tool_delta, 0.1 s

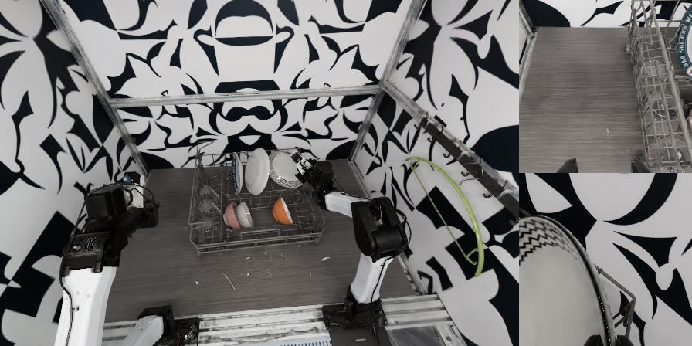R 168 652 684, -32 14 94, 76 -56 34, 6. L -332 534 372, -6 59 81, 100 0 7, 29. Camera 862, -1 73 69, 100 1 0

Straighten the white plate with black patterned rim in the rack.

R495502502501498501497 L500500500500500500501
